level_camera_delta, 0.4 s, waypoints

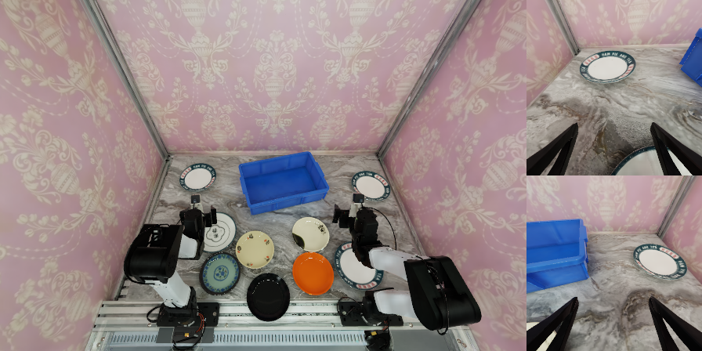R 338 794 472, 6 38 92, 100 -3 -5, 95. L -274 842 496, -17 40 90, 99 8 15, 95. Camera 893, 0 78 63, 100 0 0

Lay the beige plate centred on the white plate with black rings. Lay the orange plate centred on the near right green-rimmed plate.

R485500475494495490485 L512496486489505493483
